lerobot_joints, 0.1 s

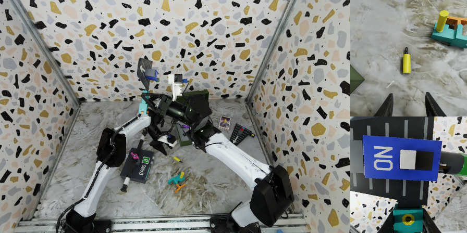R joints 36 86 72 30 -30 56, 327 31 461, 40 88 25, 70 -12 -70, 34. L joints -31 151 131 -80 41 98, 350 -28 47, -43 -52 -74, -80 60 5, 40. Camera -119 -55 884, 64 -2 -77, -3 -100 0
{"right_j1.pos": 35.5, "right_j2.pos": 86.3, "right_j3.pos": 72.3, "right_j4.pos": 30.2, "right_j5.pos": -30.2, "right_j6.pos": 55.8, "right_grip.pos": 37, "left_j1.pos": -30.8, "left_j2.pos": 150.6, "left_j3.pos": 130.9, "left_j4.pos": -79.6, "left_j5.pos": 41.5, "left_j6.pos": 98.4, "left_grip.pos": 43}

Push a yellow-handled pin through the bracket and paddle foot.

{"right_j1.pos": 35.5, "right_j2.pos": 86.3, "right_j3.pos": 72.3, "right_j4.pos": 30.2, "right_j5.pos": -30.2, "right_j6.pos": 55.8, "right_grip.pos": 0, "left_j1.pos": -30.7, "left_j2.pos": 150.1, "left_j3.pos": 130.3, "left_j4.pos": -78.8, "left_j5.pos": 44.1, "left_j6.pos": 99.6, "left_grip.pos": 44}
